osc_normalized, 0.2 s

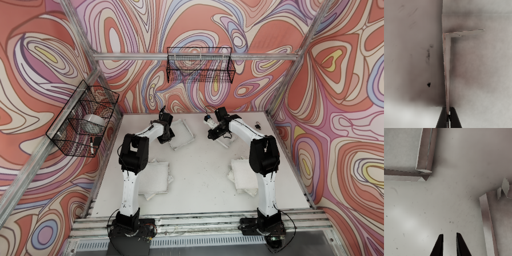R 474 -88 83, 25 40 -88, 63 -76 -16, 15. L 500 191 21, 35 3 -93, 47 -87 15, 5. Camera -118 37 871, 64 -1 -77, -1 -100 1

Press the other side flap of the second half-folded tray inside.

[-0.003, -0.001, -0.003, -0.001, 0.004, 0.000, 0.96, -0.091, -0.080, 0.023, -0.001, 0.006, 0.038, 1.00]
